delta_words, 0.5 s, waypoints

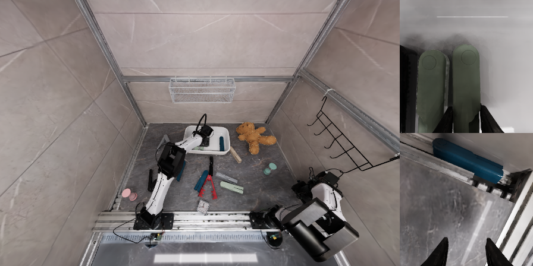R 559 733 161, 27 96 10, 35 0 -94, 45. L 20 764 540, 1 88 47, 100 2 -6, 29. Camera 801, 0 76 64, 100 0 0

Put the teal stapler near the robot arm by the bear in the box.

R right 1 up 1 away 1 tipaway 0 close 1 L right 6 down 4 away 2 tipaway 1 open 15
